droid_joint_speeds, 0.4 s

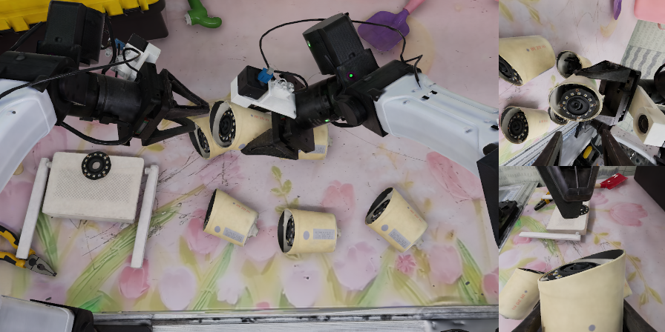R joints 33 114 74 -15 -50 -40, 311 63 112, -11 85 -52, 99 7 -11, 63. L joints -9 89 65 -48 48 -35, 305 137 174, 9 -77 -63, 29 -58 76, 40. Camera -5 2 861, 33 8 -94, 3 -100 -7

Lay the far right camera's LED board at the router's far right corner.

[0.00, 0.00, -0.01, 0.01, -0.01, 0.00, 0.77, -0.07, 0.08, -0.05, 0.13, 0.01, -0.05, 0.58]
